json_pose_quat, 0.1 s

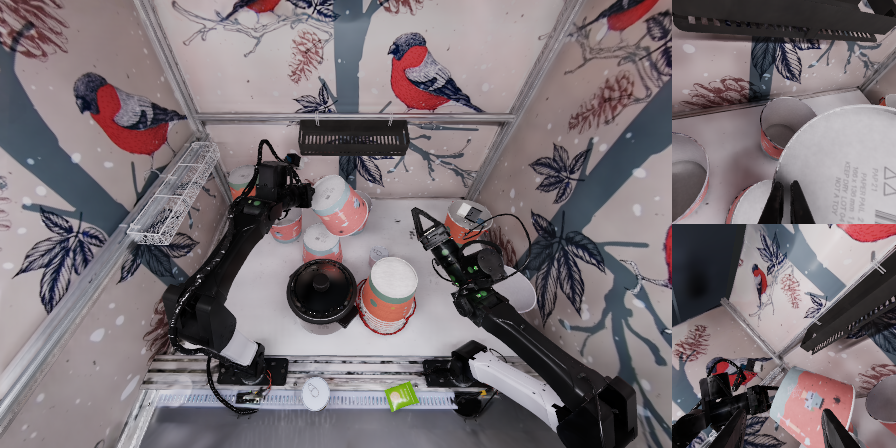R 282 -147 393, 78 52 35, 58 -43 -69, 49. L 429 140 336, 76 -46 -46, -37 -88 28, 4. Camera -152 55 849, 66 1 -75, 1 -100 0
{"right": {"position": [0.282, -0.147, 0.393], "rotation": [0.531, -0.568, 0.070, -0.626], "gripper": 0.049}, "left": {"position": [0.429, 0.140, 0.336], "rotation": [0.220, 0.849, -0.095, 0.472], "gripper": 0.004}}

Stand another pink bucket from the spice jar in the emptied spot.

{"right": {"position": [0.282, -0.146, 0.393], "rotation": [0.531, -0.566, 0.069, -0.627], "gripper": 0.050}, "left": {"position": [0.430, 0.099, 0.315], "rotation": [0.394, 0.830, -0.008, 0.396], "gripper": 0.001}}
